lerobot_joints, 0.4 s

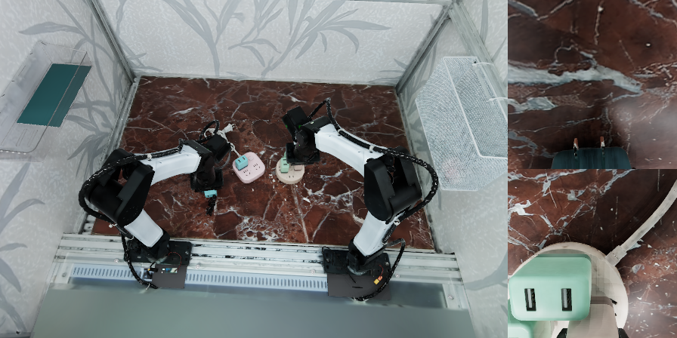R joints 33 102 73 -50 5 27, 315 -124 78, 21 2 -98, 9 -100 1, 26. L joints -31 91 48 -43 -2 -43, 223 173 21, 6 1 -100, 20 -98 0, 40. Camera -173 9 922, 47 2 -88, 5 -100 1
{"right_j1.pos": 32.9, "right_j2.pos": 101.5, "right_j3.pos": 72.8, "right_j4.pos": -50.2, "right_j5.pos": 5.5, "right_j6.pos": 26.6, "right_grip.pos": 28, "left_j1.pos": -31.4, "left_j2.pos": 91.1, "left_j3.pos": 48.1, "left_j4.pos": -42.8, "left_j5.pos": -2.4, "left_j6.pos": -43.5, "left_grip.pos": 43}

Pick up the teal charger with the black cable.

{"right_j1.pos": 33.0, "right_j2.pos": 102.6, "right_j3.pos": 71.9, "right_j4.pos": -49.4, "right_j5.pos": 6.4, "right_j6.pos": 26.6, "right_grip.pos": 0, "left_j1.pos": -31.4, "left_j2.pos": 91.1, "left_j3.pos": 48.1, "left_j4.pos": -42.7, "left_j5.pos": -2.4, "left_j6.pos": -43.5, "left_grip.pos": 0}
